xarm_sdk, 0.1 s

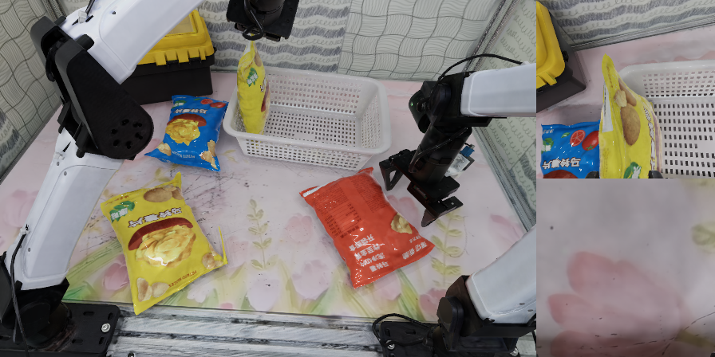R 253 -293 47, -4 0 -100, -87 -50 4, 93. L 453 10 282, 70 10 -70, -8 -97 -22, 30. Camera -122 -27 556, 63 2 -77, 5 -100 2
right.set_servo_cartesian([253.0, -293.4, 46.7, 178.0, 1.1, -60.1])
right.set_gripper_position(844)
left.set_servo_cartesian([453.4, 10.4, 281.6, -162.8, -42.6, -16.3])
left.set_gripper_position(275)

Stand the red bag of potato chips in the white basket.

right.set_servo_cartesian([251.1, -282.7, 38.8, 179.9, 0.1, -61.9])
right.set_gripper_position(847)
left.set_servo_cartesian([424.3, -4.8, 263.7, -156.7, -38.0, -23.3])
left.set_gripper_position(635)
